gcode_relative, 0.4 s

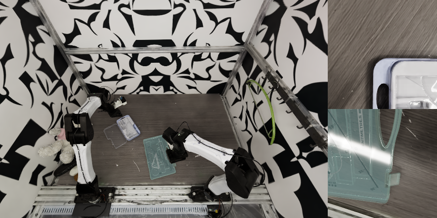R 153 -117 95, -7 12 -99, 30 -94 -14, 32. L 494 251 71, 21 -41 -89, -82 -57 7, 21. Camera -117 -59 889, 62 0 -78, -1 -100 0

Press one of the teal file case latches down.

T1 G91 G1 X-0.5 Y0.9 Z-6.0 A-1.0 B-0.4 C-0.1 S32.0
T2 G91 G1 X-0.4 Y0.4 Z-5.5 A0.0 B0.0 C0.0 S20.5
